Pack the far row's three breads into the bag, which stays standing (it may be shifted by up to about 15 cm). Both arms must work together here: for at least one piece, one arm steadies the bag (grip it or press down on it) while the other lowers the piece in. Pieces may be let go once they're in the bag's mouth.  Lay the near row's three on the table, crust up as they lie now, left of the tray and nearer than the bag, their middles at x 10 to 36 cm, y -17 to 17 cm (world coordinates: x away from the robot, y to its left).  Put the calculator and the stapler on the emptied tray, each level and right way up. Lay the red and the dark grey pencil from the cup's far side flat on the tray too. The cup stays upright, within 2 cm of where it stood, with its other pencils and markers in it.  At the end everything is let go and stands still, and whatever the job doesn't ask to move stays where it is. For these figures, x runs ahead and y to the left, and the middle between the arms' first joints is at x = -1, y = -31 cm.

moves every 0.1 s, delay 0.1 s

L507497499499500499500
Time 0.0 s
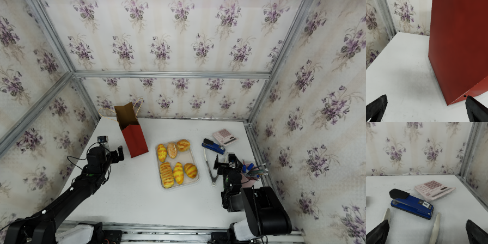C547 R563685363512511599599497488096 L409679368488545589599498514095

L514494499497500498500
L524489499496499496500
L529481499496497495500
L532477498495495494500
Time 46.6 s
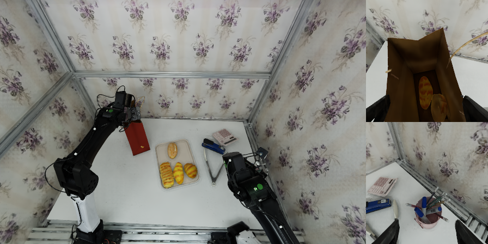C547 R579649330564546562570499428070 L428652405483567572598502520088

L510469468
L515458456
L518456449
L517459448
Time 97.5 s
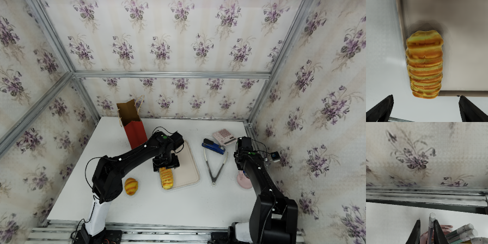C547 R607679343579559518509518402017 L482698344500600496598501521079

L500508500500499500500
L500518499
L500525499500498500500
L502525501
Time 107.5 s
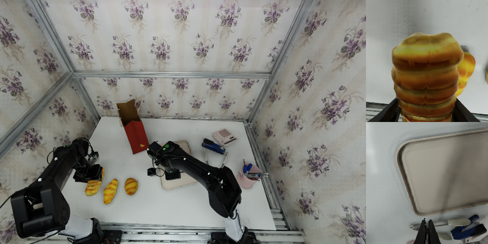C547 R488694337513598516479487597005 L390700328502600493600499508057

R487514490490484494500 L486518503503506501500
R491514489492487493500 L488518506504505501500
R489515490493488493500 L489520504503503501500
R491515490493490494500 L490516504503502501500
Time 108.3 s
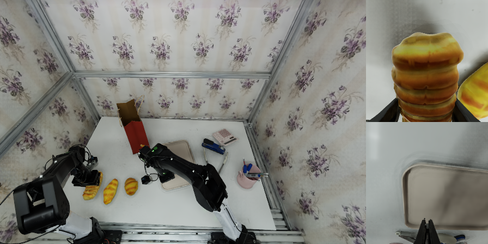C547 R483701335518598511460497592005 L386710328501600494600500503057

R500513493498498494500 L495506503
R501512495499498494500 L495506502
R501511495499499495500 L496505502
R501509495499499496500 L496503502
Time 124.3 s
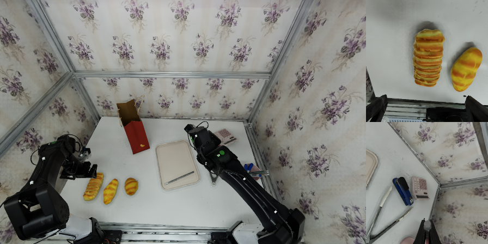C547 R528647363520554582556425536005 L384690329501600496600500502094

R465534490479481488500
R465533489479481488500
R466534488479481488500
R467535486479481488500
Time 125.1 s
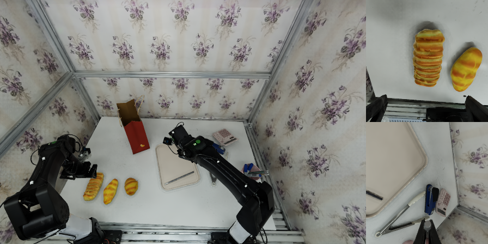C547 R507664361505577563526438574005 L384690329501600496600500502094

R474536476477480488500
R475537474477480488500
R477537472477480488500
R478538469477480488500
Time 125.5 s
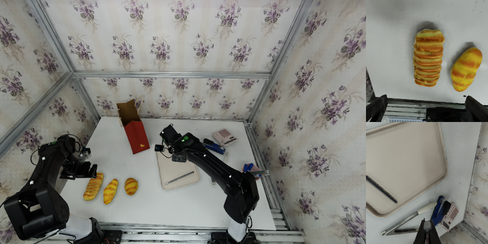C547 R496674358501587549507451587005 L384690329501600496600500502094

R480537468476479487500
R481538467476480487500
R482538467476480487500
R484541465476480486500
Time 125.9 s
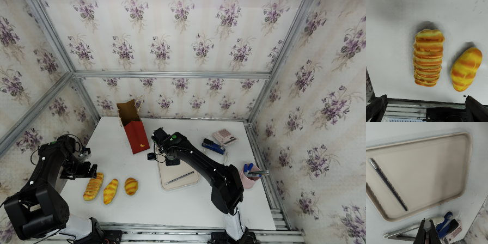C547 R487684354500594533487467594005 L384690329501600496600500502094

R486540465476481486500
R494532469481485487500
R499528472484488488500
R503525474486490488500
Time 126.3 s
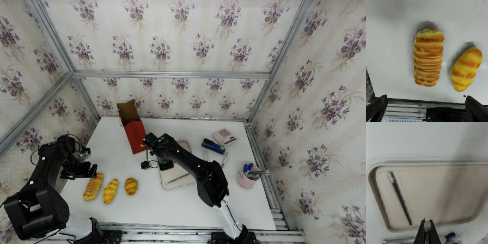C547 R479695349503598518469484594005 L384690329501600496600500502094

R502524477488492488500
R503523478488493489500
R507521479490495489500
R510517481492496490500
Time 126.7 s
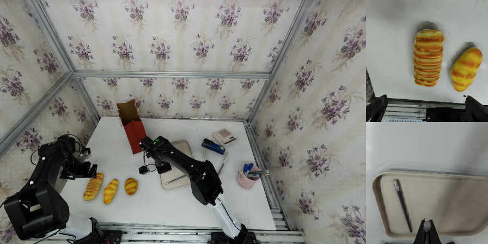C547 R476701346507599512462491592005 L384690329501600496600500502094

R511515483494497490500
R511516484494498490500
R512519484495498489500
R512521485495498489500
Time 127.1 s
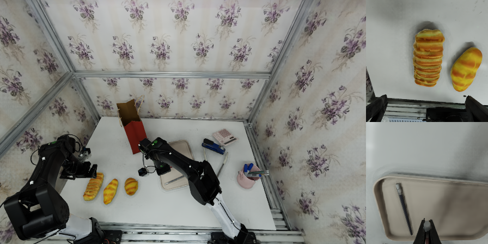C547 R476703345508599511461493592005 L384690329501600496600500502094

R513518486495499489500
R513515487495499490500
R513513487495499490500
R513510487495499491500
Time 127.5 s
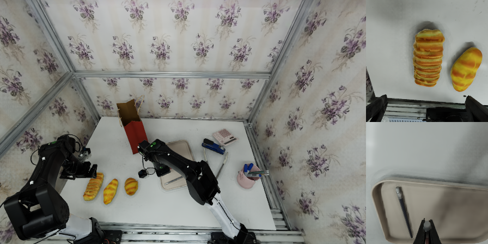C547 R476705345510599511460494591005 L384690329501600496600500502094

R513510487495500492500
R513509487495500492500
R512508488495500492500
R511507490496500493500
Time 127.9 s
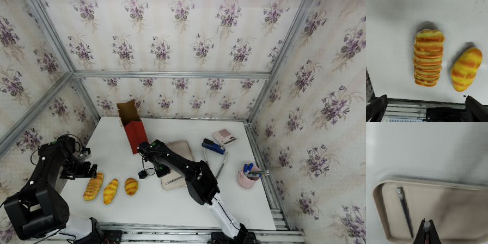C547 R476706344513599510459496591005 L384690329501600496600500502094

R509504493497500495500
R505500496
R502498499
hold
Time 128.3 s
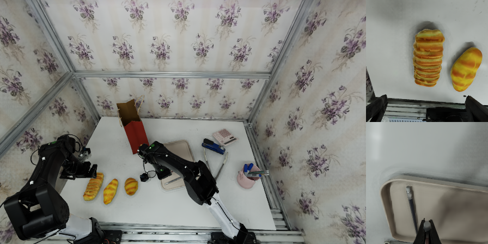C547 R479708341518598506459502591005 L384690329501600496600500502094

hold
R499498501
R499498501
R499499501
R499499501
R499499501
R499499501
R499499501
R499499501
R499498501
R499498501
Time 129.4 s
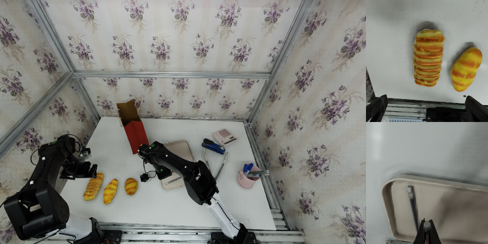C547 R479708341519598506459502591005 L384690329501600496600500502094

R499498501
R499498501
R499498501
R499505500501501501500
R499513500
R499519500501502501500
R497520501501503502500
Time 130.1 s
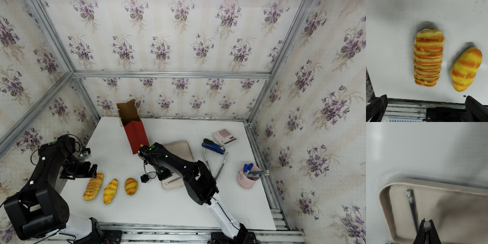C547 R480712340519598505460503592005 L384690329501600496600500502094

R495517502502503502500
R495515502502503502500
R496510501
R497508500
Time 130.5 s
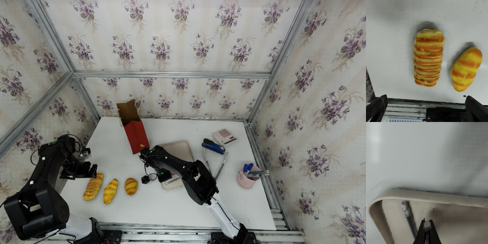C547 R479716341518598507462501593005 L384690329501600496600500502094

R497505500500500500514
R498505499500500500511
R499505499499500500507
R499505499
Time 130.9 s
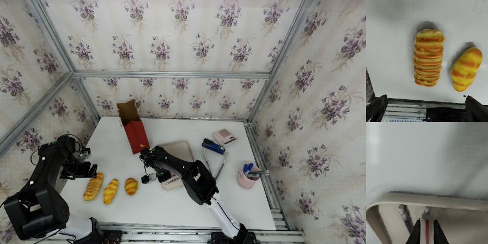C547 R479716341517598507463499593017 L384690329501600496600500502094

R500491498497500503500
R500478498496500507500
R509462504494503513500
R518447510493505517500
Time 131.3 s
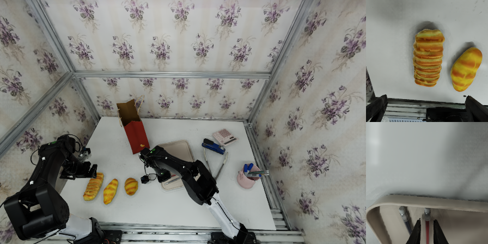C547 R478715341514599505463500593016 L384690329501600496600500502094

R530448518495508516500
R536460520496509513500
R536477515495508509500
R534487514495508507500
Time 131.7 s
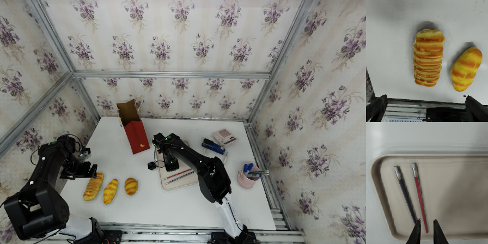C547 R488702349500600504475497597016 L384690329501600496600500502094

R533488516496508507500
R532486516498508507500
R534483520500509507500
R534482520501509507500
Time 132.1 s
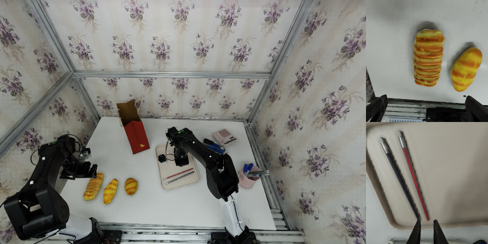C547 R501700355497600500489500599016 L384690329501600496600500502094

R532483520501508507500
R533484520501508507538
R533484521501509508538
R532483521502509508521
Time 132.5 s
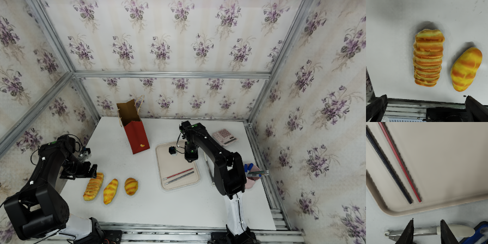C547 R513698362493600501502500600054 L384690329501600496600500502094

R532481522502509508500
R531479523503509508500
R532478525504509508500
R533481524503509507500
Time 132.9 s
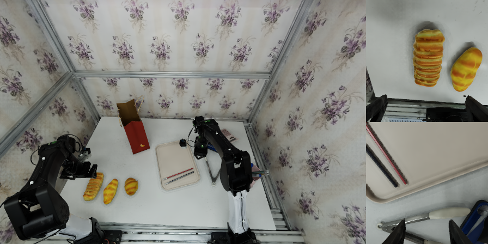C547 R525695370488599504515498599054 L384690329501600496600500502094

R534484523502509507500
R533487523502509506500
R522494516500505505500
R522498516499505505500
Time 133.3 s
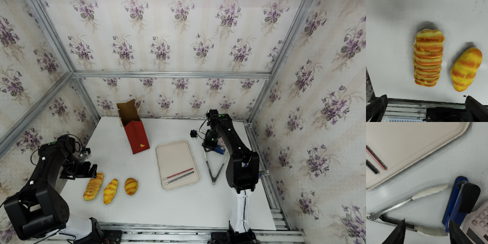C547 R536690377485598510527494596054 L384690329501600496600500502094

R525498518499506505500
R530496522500508506500
R525497517500507505500
R522502514499506505500
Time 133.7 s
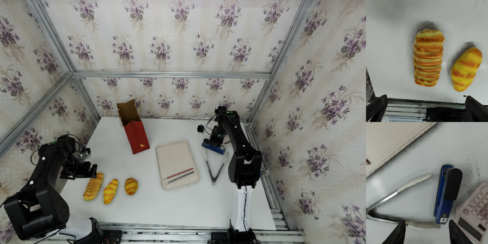C547 R547688385484598514537493593054 L384690329501600496600500502094

R516506512499505505500
R513508514499504505500
R512507513500504505500
R511505512500504505500
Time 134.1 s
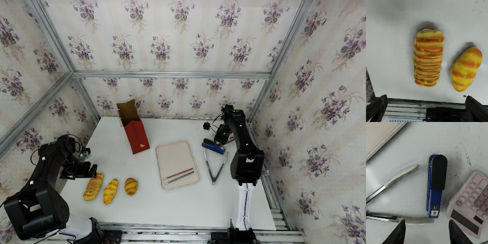C547 R552690388483597514542494591054 L384690329501600496600500502094

R506506508500503504500
R501508507500502504500
R498510505500501503500
R497513506500501503500
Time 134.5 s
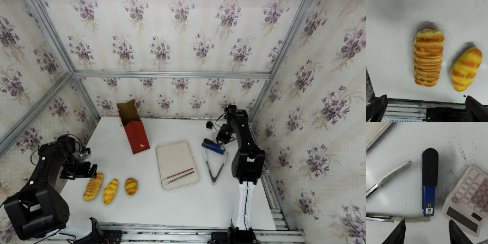C547 R555691389482597515545495589054 L384690329501600496600500502094

R497515505500501503500
R497514506500501503500
R497511505500500503500
R497507505500500503500
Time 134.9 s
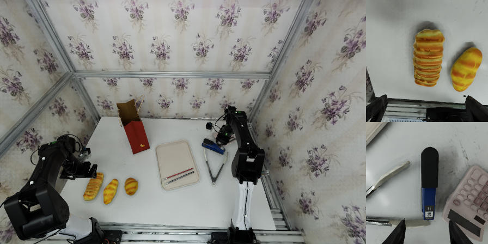C547 R555693390482597515545495589054 L384690329501600496600500502094

R497507504500500503500
R497507503500500503500
R497507503500500503500
R497506502499500503500
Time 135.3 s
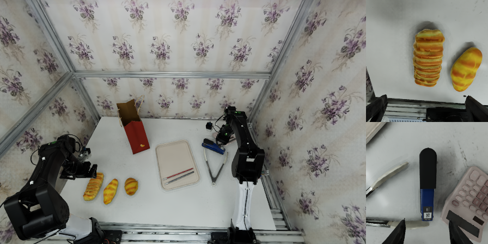C547 R555694390482597515545494589054 L384690329501600496600500502094

R498504502
R499503502
R500500502
R500496502
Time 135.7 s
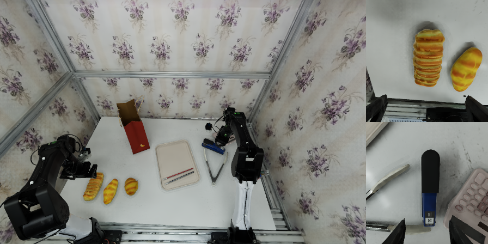C547 R554696390480597514545497589054 L384690329501600496600500502094

R501496502
R501496502
R501498501
hold
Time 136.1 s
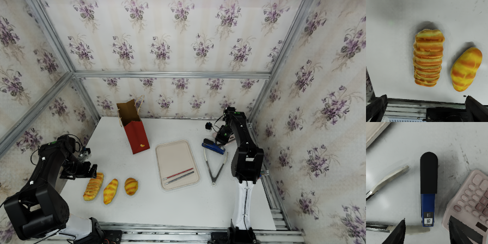C547 R554695391479597515545496589054 L384690329501600496600500502094

hold
R500501498
R500501498
R500501498
R501501498
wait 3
R498512501499500497500
R497523503497501494500
R497532504496502493500
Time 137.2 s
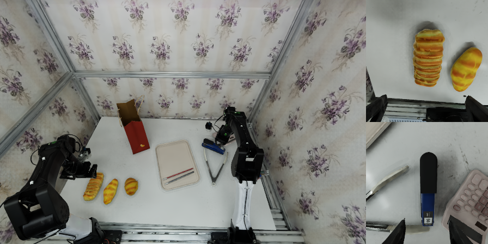C547 R554696391480597514546496589054 L384690329501600496600500502094

R495537505497501492500
R495536506499500494500
R497532507501500495500
R499527509502500496500
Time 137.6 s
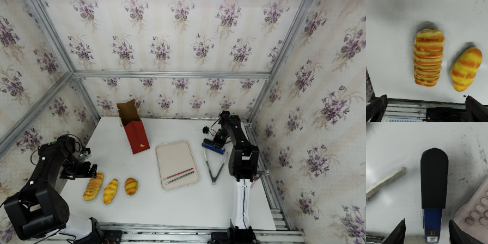C547 R552706391484598509546499589054 L384690329501600496600500502094

R498524509502500497500
R498516508502500498500
R498510505
R498505504502500498491
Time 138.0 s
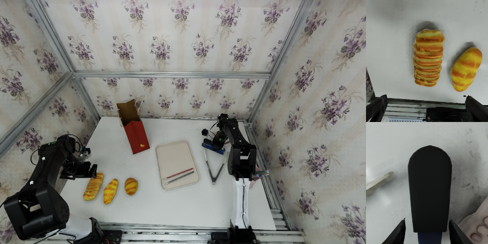C547 R552712392486599509546498589054 L384690329501600496600500502094

R499504502502500498491
R499503502501499498482
R499502502501499498482
R499500502502499498482
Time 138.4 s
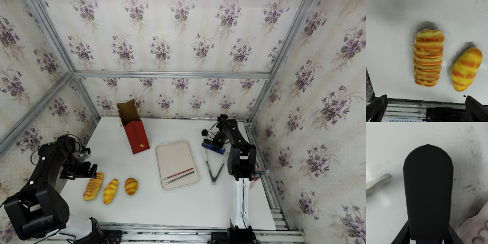C547 R552714393486599510547498588031 L384690329501600496600500502094

R499500502501499499482
R500487501501500500483
R501474499500500500484
R496455495500503500491
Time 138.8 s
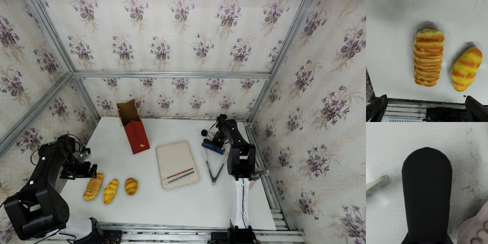C547 R552713393488599510546497589024 L384690329501600496600500502094

R491439491500505500491
R479442484499510500491
R471449476498514500490
R472458475498515500490
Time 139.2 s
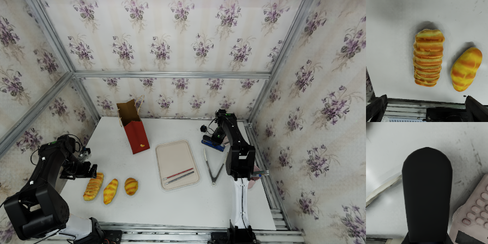C547 R547703391490599508552499586024 L384690329501600496600500502094

R471460475500518499490
R471462476501521499490
R480467481502519499490
R476469483503520500490
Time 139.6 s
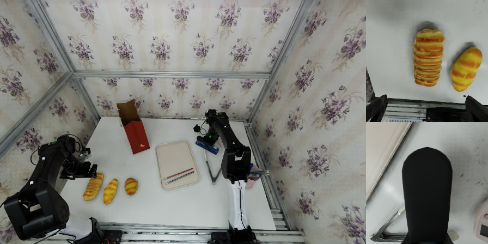C547 R536698384493600504563501577024 L384690329501600496600500502094

R474471483504522500490
R481472487504518500490
R475472489506519501490
R473472491507522501490
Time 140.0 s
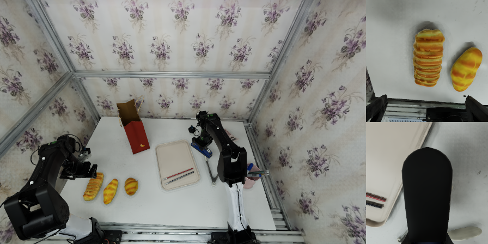C547 R528697379496600503574501567024 L384690329500600496600500502094

R468474494508525501490
R461475498510527501490
R460480506511528502490
R462483515512528503490
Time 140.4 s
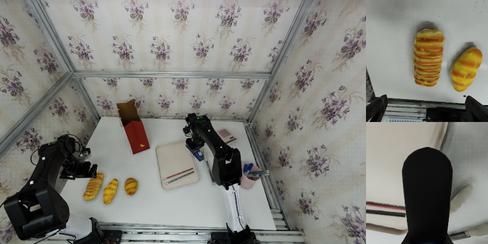C547 R516696376500600506586497550024 L384690329500600496600500502094

R474488519510524503490
R484501517507520502490
R492508513505515501490
R493507513505512501490
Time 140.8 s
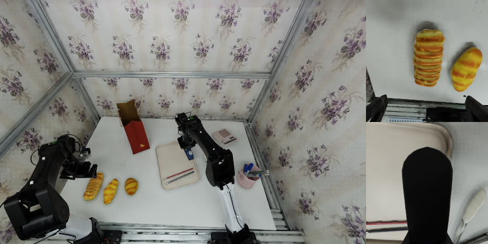C547 R509696379500599511594496534024 L384690329500600496600500502094

R492506512506509501490
R492505511506507501490
R495501510505505501490
R498500509505504500490
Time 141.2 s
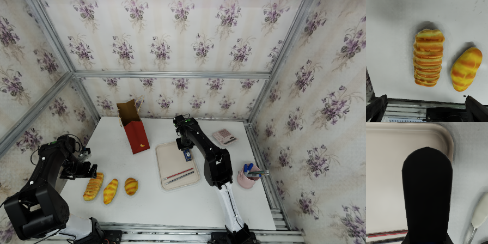C547 R507701380501599512596496527024 L384690329500600496600500502094

R500501509505503500490
R500502509505502500490
R500502508504501500490
R499500509505501501490
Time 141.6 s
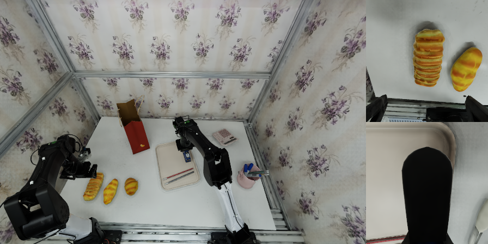C547 R507703380502599512597495525024 L384690329500600496600500502094

R499498509505501501490
R500497508505501501490
R500492508505501501490
R499491508505501501490
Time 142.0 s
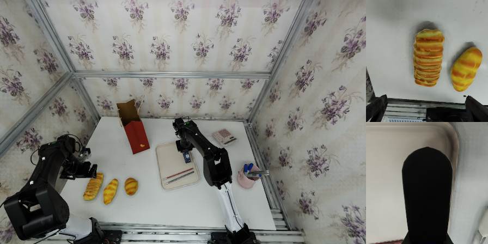C547 R506706380502599512597495525024 L384690329500600496600500502094

R500489508505501501490
R500489508505501501490
R500489507504500501490
R500490506504500501490
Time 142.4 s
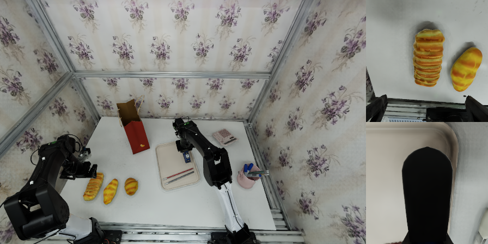C547 R506706381502599513597495525024 L384690329500600496600500502094

R500490505503500501490
R500490504503500501490
R500490503
R500491503
